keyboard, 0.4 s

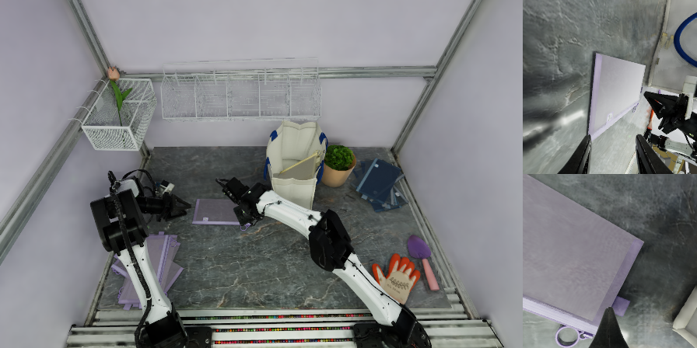R -40 871 511, -5 93 37, 89 -12 43, 0. L -280 850 518, 82 54 20, 52 -84 13, 41. Camera 900, 0 78 63, 100 0 0

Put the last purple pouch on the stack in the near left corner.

R> f8 s1 k1
